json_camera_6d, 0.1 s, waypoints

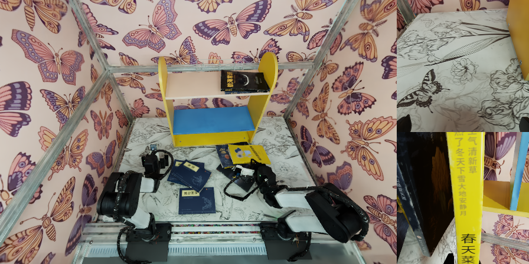R 293 162 890, -4 -50 87, 1 -87 -50, 13. L -241 133 940, -16 -44 89, 99 -4 15, 94. Camera 883, -2 -64 -77
{"right": {"position": [0.293, 0.162, 0.890], "rotation": [-0.999, 0.007, -0.036, 0.012, -0.868, -0.496], "gripper": 0.013}, "left": {"position": [-0.241, 0.133, 0.940], "rotation": [0.028, -0.899, -0.437, 0.987, -0.044, 0.154], "gripper": 0.094}}

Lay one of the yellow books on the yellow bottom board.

{"right": {"position": [0.293, 0.139, 0.861], "rotation": [-1.000, 0.007, -0.023, 0.009, -0.798, -0.602], "gripper": 0.000}, "left": {"position": [-0.241, 0.132, 0.940], "rotation": [0.028, -0.899, -0.437, 0.987, -0.044, 0.154], "gripper": 0.094}}
